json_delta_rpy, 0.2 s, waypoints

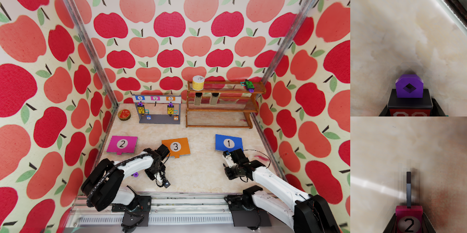R 159 -247 14, 25 9 -96, 32 -95 -1, 29. L 152 184 16, 0 0 -100, -65 76 0, 44. Camera -131 77 889, 64 0 -77, -1 -100 0

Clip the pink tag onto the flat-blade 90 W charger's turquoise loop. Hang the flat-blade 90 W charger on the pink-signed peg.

{"right": {"position": {"x": -0.9, "y": 0.8, "z": 19.9}, "rotation": {"roll": -0.4, "pitch": 0.6, "yaw": -0.2}, "grip": 0.00}, "left": {"position": {"x": -0.3, "y": 0.2, "z": 19.9}, "rotation": {"roll": 0.0, "pitch": 0.2, "yaw": 0.3}, "grip": 0.00}}
